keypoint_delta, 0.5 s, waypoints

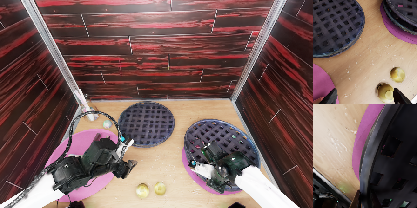R 227 692 213, 5 99 13, 49 -14 86, 14. L -132 597 274, 48 71 52, 77 -4 -64, 76. Camera 796, -2 71 70, 100 3 0

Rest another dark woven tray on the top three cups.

R503507499515497511502500487 L500500500503500497496501503
